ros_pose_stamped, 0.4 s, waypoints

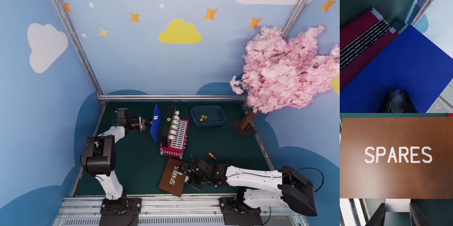R 117 -46 52, 17 47 -87, 94 -33 0, 35. L 417 161 171, 34 -91 -25, 72 8 69, 16. Camera -131 65 903, 65 -1 -76, -1 -100 1
right_pose: {position: {x: 0.1170, y: -0.0464, z: 0.0524}, orientation: {x: -0.789, y: -0.559, z: -0.209, w: 0.147}}
right_gripper: {position: 0.0349}
left_pose: {position: {x: 0.4169, y: 0.1609, z: 0.1714}, orientation: {x: 0.666, y: 0.425, z: -0.126, w: 0.601}}
left_gripper: {position: 0.0161}

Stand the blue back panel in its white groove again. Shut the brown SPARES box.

right_pose: {position: {x: 0.1152, y: -0.0510, z: 0.0483}, orientation: {x: -0.790, y: -0.561, z: -0.201, w: 0.144}}
right_gripper: {position: 0.0297}
left_pose: {position: {x: 0.4072, y: 0.1427, z: 0.1926}, orientation: {x: 0.656, y: 0.392, z: -0.151, w: 0.627}}
left_gripper: {position: 0.0000}
